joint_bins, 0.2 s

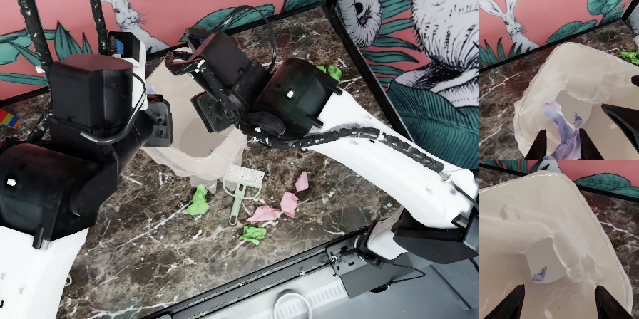R joints 37 103 111 -63 15 19, 388 -68 280, 60 13 -79, 23 -97 1, 69. L joints -37 102 119 -63 -10 -10, 381 49 336, 63 -29 -72, -41 -91 1, 29. Camera 131 -10 750, 26 -10 -96, -36 -93 0

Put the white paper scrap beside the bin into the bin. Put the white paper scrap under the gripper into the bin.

119 112 117 127 125 121 181 128 140 127 135 136 137 59
